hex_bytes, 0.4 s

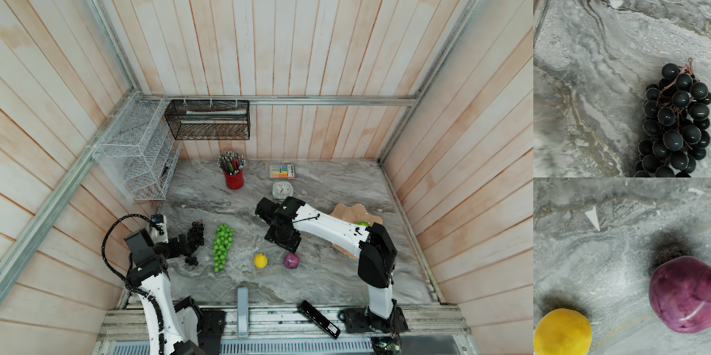R 57 794 320, -1 100 1, 88 1 -47, 72. L -343 759 323, -12 71 70, 98 -1 18, 91. Camera 910, 0 78 63, 100 0 0

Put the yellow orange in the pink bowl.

6DC6DB7EF7FC8018033A0800800800800800800040
